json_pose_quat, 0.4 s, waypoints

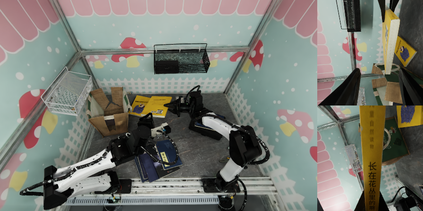R 383 -1 261, 26 94 -20, -30 -12 -95, 13. L 255 86 315, 94 -24 -24, -27 -11 -96, 56. Camera -129 47 890, 64 0 -77, -1 -100 0
{"right": {"position": [0.383, -0.001, 0.261], "rotation": [0.633, -0.747, 0.203, -0.005], "gripper": 0.013}, "left": {"position": [0.255, 0.086, 0.315], "rotation": [0.335, -0.535, 0.578, -0.517], "gripper": 0.056}}

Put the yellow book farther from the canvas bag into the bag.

{"right": {"gripper": 0.000}, "left": {"position": [0.297, 0.070, 0.281], "rotation": [0.311, -0.526, 0.589, -0.529], "gripper": 0.057}}
